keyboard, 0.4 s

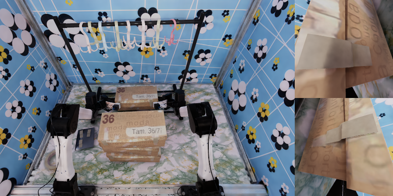R 71 822 677, -70 33 63, -2 -90 44, 0. L -225 821 669, 65 33 69, 1 90 -44, 0. Camera 879, -1 77 64, 100 1 0

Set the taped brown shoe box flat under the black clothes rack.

R> d27 f26 w9 k3 e4 l2 L> a23 f27 w6 k3 q4 j1
